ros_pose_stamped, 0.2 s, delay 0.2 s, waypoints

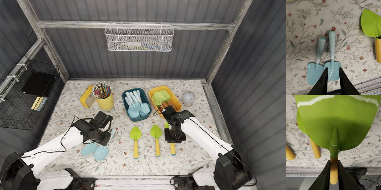R 197 -205 100, 0 0 -100, -1 -100 0, 19. L 215 167 91, 23 -10 -97, -39 -92 0, 28. Camera -106 -40 893, 62 -1 -79, -1 -100 0
right_pose: {position: {x: 0.1967, y: -0.2046, z: 0.1000}, orientation: {x: -1.000, y: 0.007, z: 0.001, w: 0.002}}
right_gripper: {position: 0.0192}
left_pose: {position: {x: 0.2150, y: 0.1672, z: 0.0910}, orientation: {x: 0.973, y: -0.196, z: 0.123, w: 0.024}}
left_gripper: {position: 0.0284}

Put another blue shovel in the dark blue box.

right_pose: {position: {x: 0.1972, y: -0.2044, z: 0.1000}, orientation: {x: -1.000, y: 0.005, z: 0.001, w: 0.002}}
right_gripper: {position: 0.0000}
left_pose: {position: {x: 0.2455, y: 0.1571, z: 0.0403}, orientation: {x: 0.973, y: -0.199, z: 0.119, w: 0.021}}
left_gripper: {position: 0.0332}
